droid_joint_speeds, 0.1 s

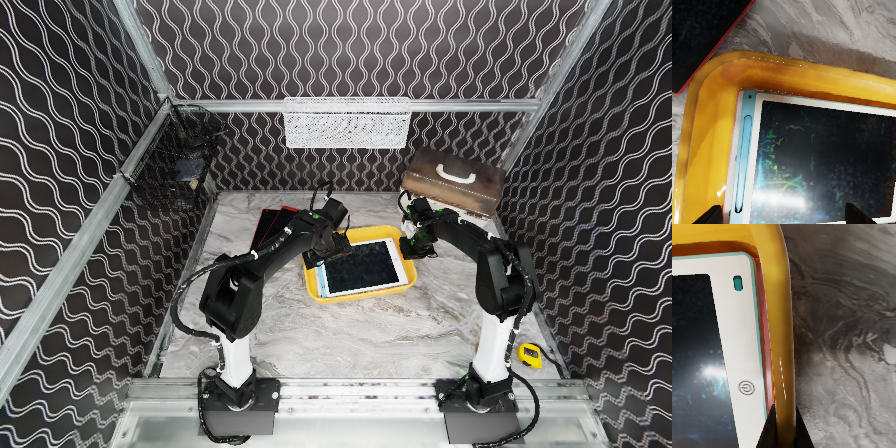R joints 15 115 86 -50 -5 7, 400 -179 57, 15 14 -98, 16 -98 -11, 8. L joints -33 108 89 -54 0 -52, 357 79 122, 25 -14 -96, 30 -93 22, 92. Camera -119 58 882, 62 0 -78, 1 -100 0

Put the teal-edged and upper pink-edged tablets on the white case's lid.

[0.00, 0.00, 0.00, 0.00, 0.00, 0.00, 1.00, 0.01, -0.08, -0.12, 0.04, 0.01, 0.01, 0.00]
